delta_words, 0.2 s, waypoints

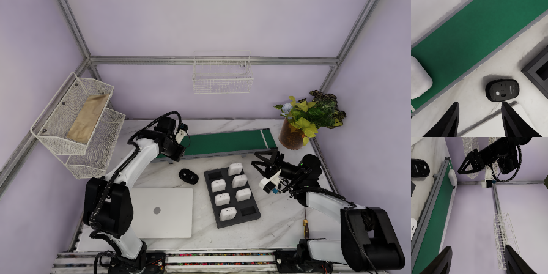R 206 658 434, -91 1 42, 0 -100 2, 61. L -115 724 511, 20 89 41, 86 5 -51, 47. Camera 887, 1 77 64, 100 -1 0

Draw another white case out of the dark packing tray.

R right 0 tipaway 0 close 1 L right 53 up 1 near 62 tipnear 5 cw 21 tipleft 3 open 1
